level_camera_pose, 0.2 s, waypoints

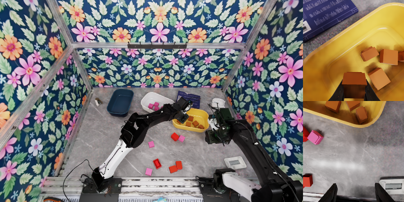R 335 732 353, -2 97 25, 100 0 10, 60. L 218 808 557, 46 79 40, 66 0 -76, 31. Camera 875, 0 76 65, 100 0 0
R584683338498597525600500510060 L554702389546579540566500424031

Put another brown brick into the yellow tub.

L558703391551575543565500424000
